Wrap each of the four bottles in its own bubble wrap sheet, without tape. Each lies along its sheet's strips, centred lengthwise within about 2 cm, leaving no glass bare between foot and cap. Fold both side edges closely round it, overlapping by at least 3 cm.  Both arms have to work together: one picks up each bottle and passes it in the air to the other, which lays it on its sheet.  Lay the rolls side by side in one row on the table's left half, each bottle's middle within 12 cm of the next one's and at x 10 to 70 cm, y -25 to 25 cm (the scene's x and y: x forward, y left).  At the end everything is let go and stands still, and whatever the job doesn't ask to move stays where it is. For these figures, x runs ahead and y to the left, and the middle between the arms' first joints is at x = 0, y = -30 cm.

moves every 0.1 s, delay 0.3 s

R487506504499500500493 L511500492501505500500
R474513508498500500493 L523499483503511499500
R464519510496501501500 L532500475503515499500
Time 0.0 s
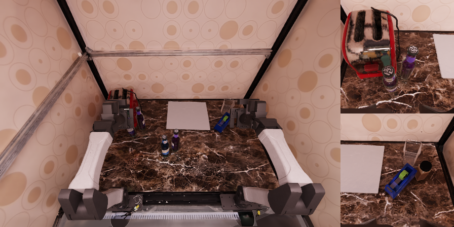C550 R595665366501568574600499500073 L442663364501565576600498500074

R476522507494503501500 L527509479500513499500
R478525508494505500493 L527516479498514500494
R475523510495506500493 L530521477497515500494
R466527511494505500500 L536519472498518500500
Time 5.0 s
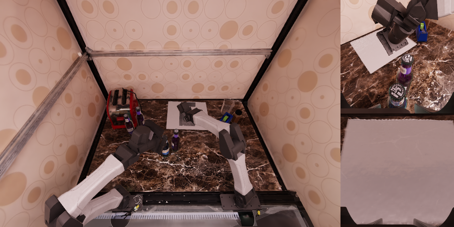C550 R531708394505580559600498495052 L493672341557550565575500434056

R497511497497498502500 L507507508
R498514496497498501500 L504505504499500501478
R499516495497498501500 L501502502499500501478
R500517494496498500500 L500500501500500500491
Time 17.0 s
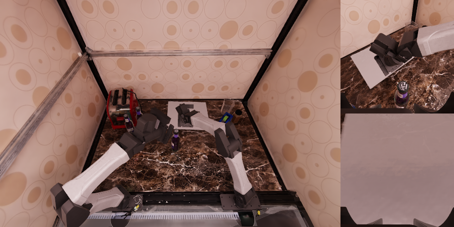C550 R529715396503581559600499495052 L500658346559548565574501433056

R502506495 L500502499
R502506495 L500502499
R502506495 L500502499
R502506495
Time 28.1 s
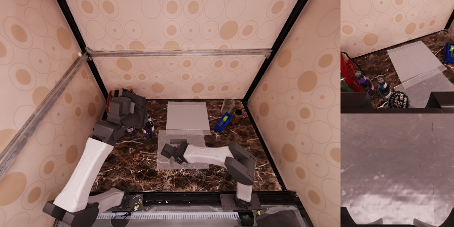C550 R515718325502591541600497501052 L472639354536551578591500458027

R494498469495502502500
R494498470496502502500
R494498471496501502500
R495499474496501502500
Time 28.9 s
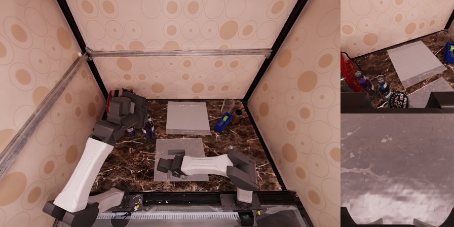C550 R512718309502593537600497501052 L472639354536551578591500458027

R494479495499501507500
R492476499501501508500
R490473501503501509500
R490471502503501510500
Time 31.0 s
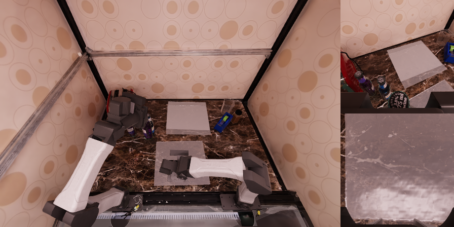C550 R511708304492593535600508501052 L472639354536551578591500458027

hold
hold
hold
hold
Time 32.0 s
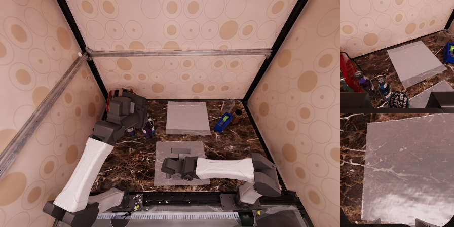C550 R508700308477585548597523506058 L472639354536551578591501458027

R540485534539486495505 L558495506500511498490
R541487534539487493500 L556487507503509497490
R541490535539488491505 L557481507504509496490
R539493533538489490500 L558480506504510496490
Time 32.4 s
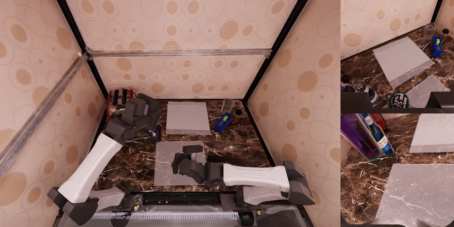C550 R512685318454553571588537530063 L488644352545555570584501446027

R534497529538487489505 L558483506504510497490
R527499525537485489500 L559486505503510497490
R521500522537483489505 L541487505503506497490
R515499519536481490500 L522486505503503497490
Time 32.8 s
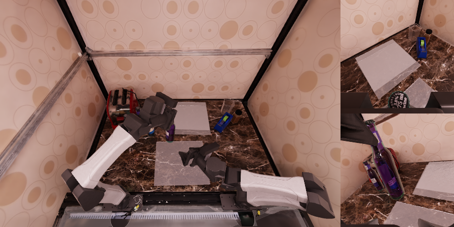C550 R522670330445510583580533550068 L506643353554555564576501435027

R503513507523483487500 L508484504503500497490
R492530495509485483500 L506482504504500496490
R489532489502488486500 L506483504503500497490
R494525493500493490500 L505485504503500497490
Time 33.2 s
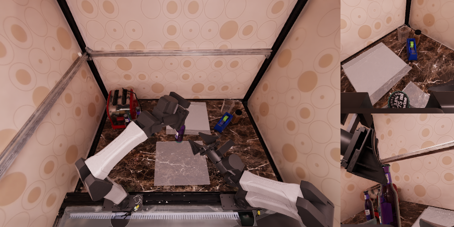C550 R533658342442471576576514563073 L517644353559555559571501430027

R498526497499497491500 L505487504503500497490
R500526499498498492500 L503494502
R500521500498499493500 L503498501
R500511500499500496500 L502499501
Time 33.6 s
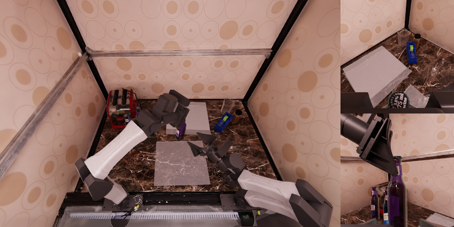C550 R531660340432470567570504572073 L518641354560552561571501430027

R500504500 L502499500
R501504500
R500503500
hold
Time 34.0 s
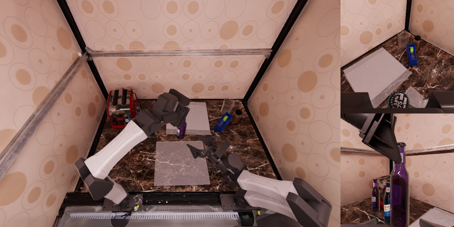C550 R531665340430475567569501573073 L518640354560552561571501430027

hold
hold
R490496511
R480492521
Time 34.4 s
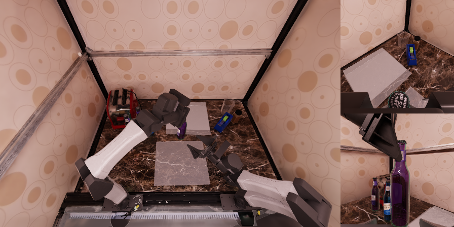C550 R531666340429476567569500573073 L518640354560551561571501430027

R479486521
R479473521504500505500
R480472520504500505500
R480475520503500504500
R485478514503500504500
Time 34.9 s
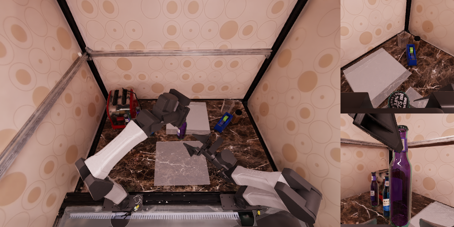C550 R526669344429481568569500573073 L518640354560551561571501430027

R487479512503500504500
R488481511503500504500
R488480511503500504500
R490481509503500504500
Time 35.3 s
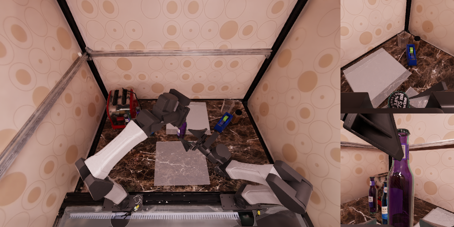C550 R521666349429480567569500573073 L518640354560551561571501430027

R491480509503500504500
R491481509503500504500
R490481509503500504500
R490482509502500503500
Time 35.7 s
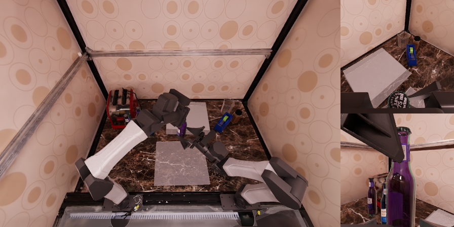C550 R518665352429480567569500573073 L518640354560551561571501430027

R493482507502500503476
R495483505503500504476
R496485503503500504489
R495486502502499503500
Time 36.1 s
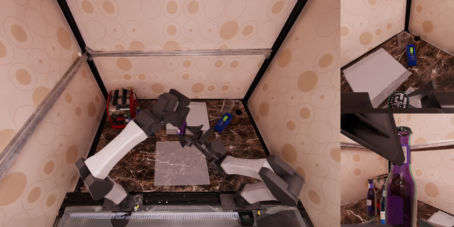C550 R516664354429480567569500573067 L518640354560551561571501430027

R495486501502499503500
R495485501502499503500
R495487501502499503500
R496491500501499502476
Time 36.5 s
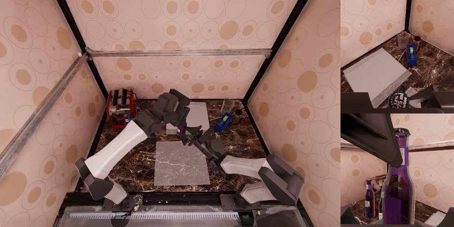C550 R517664355430479568570500572048 L518640354560551561571501430027

R497496499501499501476
R498498499500499501479
R498498499500499501480
R498498499500499501480
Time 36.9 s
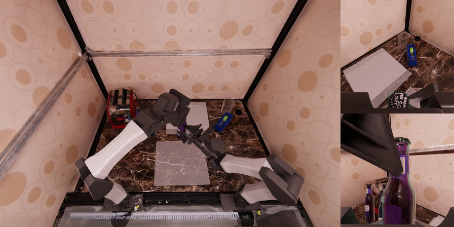C550 R516661355430477568570500572046 L518640354560551562571501430027

R498498499
R499498499
R499498499
R499498499
R499498499
R499498499
R499498499
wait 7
L500501500499500500514
hold
L500502500499500501496
R503494502503503500490 L498513499497500503485
R505492504503504501490 L498516498496500504500
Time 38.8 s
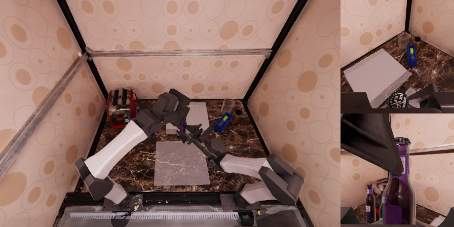C550 R515661355429478567569502573046 L519638354561549562571501430036

R505492504503504501490 L498516498496500503500
R505493503503503501490 L498515498496500503500
R504493503503503501490 L499515498496500503528
R504493503503503501490 L499515498497500503527
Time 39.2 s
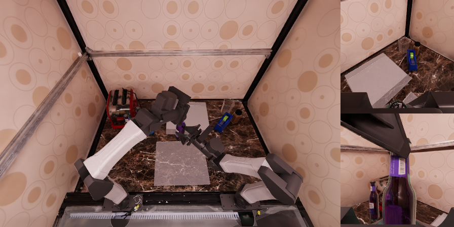C550 R514663354428479566567502574045 L519636355561547563572501430028

R503497502 L500509501499500502515
R502499501 L500502502
L501499502
L501498502
